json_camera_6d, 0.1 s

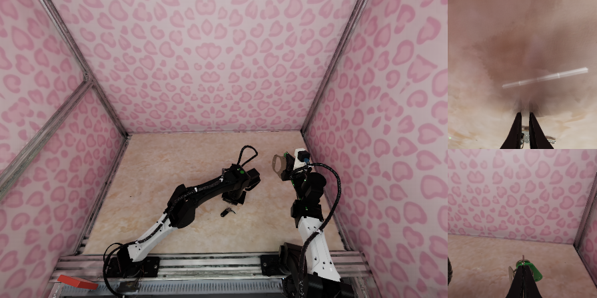R 262 32 763, -15 -75 64, 99 -12 9, 1. L 36 258 914, -13 62 78, 95 30 -9, 9. Camera 885, -1 -64 -77
{"right": {"position": [0.262, 0.032, 0.763], "rotation": [-0.006, -0.650, -0.760, 0.989, -0.118, 0.093], "gripper": 0.001}, "left": {"position": [0.036, 0.258, 0.914], "rotation": [0.289, -0.725, 0.625, 0.949, 0.303, -0.088], "gripper": 0.009}}

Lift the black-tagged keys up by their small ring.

{"right": {"position": [0.262, 0.032, 0.762], "rotation": [-0.006, -0.649, -0.761, 0.989, -0.117, 0.093], "gripper": 0.000}, "left": {"position": [0.034, 0.261, 0.913], "rotation": [0.285, -0.717, 0.636, 0.949, 0.302, -0.085], "gripper": 0.009}}
